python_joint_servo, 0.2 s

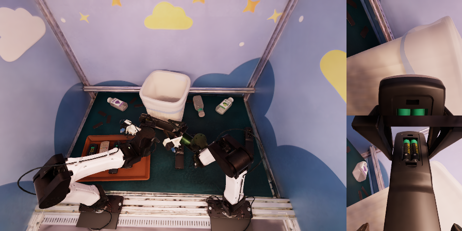R joints 35 109 34 88 -22 -66, 336 -4 203, 54 82 18, 20 -34 92, 73. L joints -50 81 46 15 -53 -88, 344 100 241, 98 7 -19, 20 -32 92, 49. Camera -123 -55 895, 61 3 -79, 4 -100 -1
right.servo_j([0.609, 1.903, 0.590, 1.534, -0.383, -1.144])
right.gripper.move(0.073)
left.servo_j([-0.873, 1.405, 0.797, 0.260, -0.930, -1.528])
left.gripper.move(0.049)

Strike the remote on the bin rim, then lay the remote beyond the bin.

right.servo_j([0.605, 1.909, 0.596, 1.539, -0.384, -1.144])
right.gripper.move(0.072)
left.gripper.move(0.006)
